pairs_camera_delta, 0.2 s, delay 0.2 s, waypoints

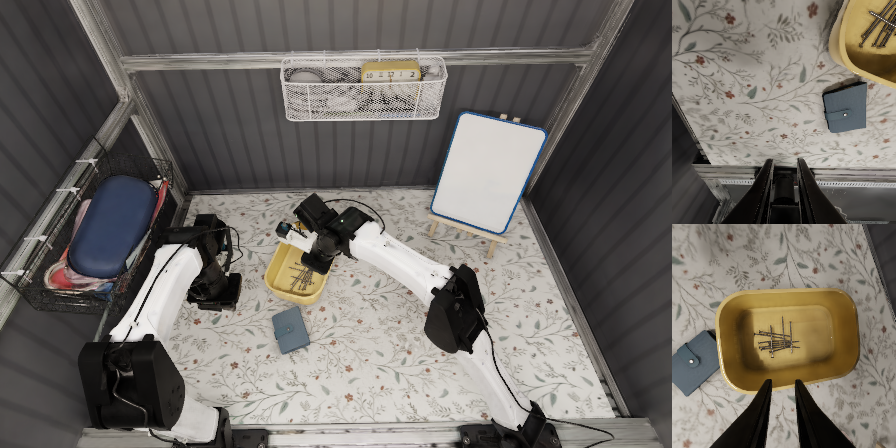R -58 87 899, -32 32 89, 40 -81 43, 23. L -250 187 808, 3 64 77, 100 -2 -2, 23. Camera 890, -2 -62 -78

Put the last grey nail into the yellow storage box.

R: position x=+0 y=+2 z=+3 rotation rx=-0.2 ry=+0.2 rz=-0.2 grip=+1 | L: position x=+1 y=-1 z=+0 rotation rx=+0.3 ry=-0.1 rz=+0.2 grip=+1
